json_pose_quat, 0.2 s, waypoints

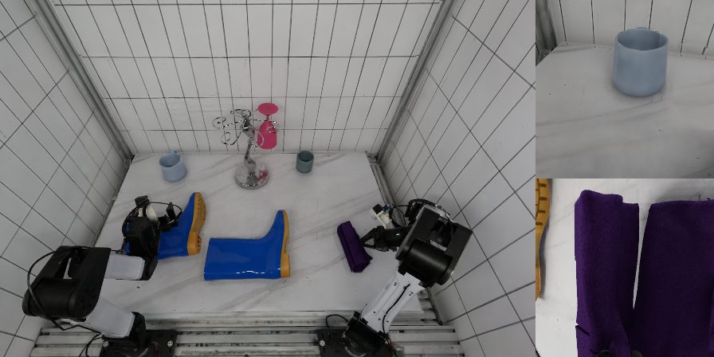R 280 -377 64, 18 72 -67, 15 -69 -70, 8. L 386 323 116, 95 19 -23, 20 -98 4, 93. Camera -122 -60 882, 64 0 -77, -1 -100 0
{"right": {"position": [0.280, -0.377, 0.064], "rotation": [0.389, -0.913, -0.034, -0.113], "gripper": 0.008}, "left": {"position": [0.386, 0.323, 0.116], "rotation": [0.048, -0.780, -0.092, -0.617], "gripper": 0.093}}

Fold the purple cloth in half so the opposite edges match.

{"right": {"position": [0.277, -0.373, 0.061], "rotation": [0.407, -0.906, -0.027, -0.112], "gripper": 0.000}}
